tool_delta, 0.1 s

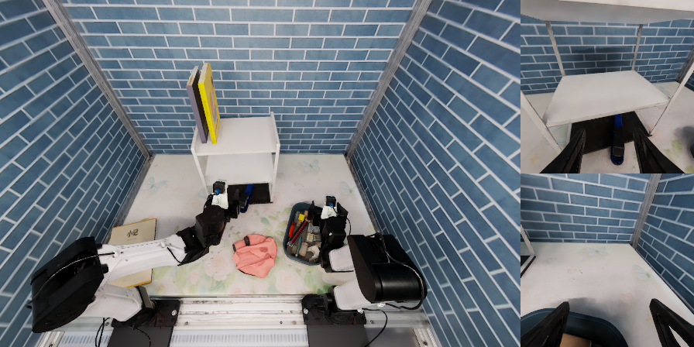R 274 688 408, 19 19 96, 98 -13 -17, 93. L -108 583 398, 16 15 98, 99 -1 -16, 57. Camera 802, 1 77 64, 100 -1 0

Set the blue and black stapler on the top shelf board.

R500500500500500500500 L456512505493498499504
